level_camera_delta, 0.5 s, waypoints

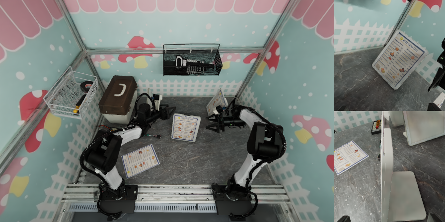R 254 704 468, -93 34 12, 20 20 96, 69. L 22 639 539, 80 9 59, 56 -46 -69, 70. Camera 881, 0 78 62, 100 0 0

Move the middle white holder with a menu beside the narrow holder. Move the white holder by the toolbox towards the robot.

R495500483492496502501 L410557507488426533501
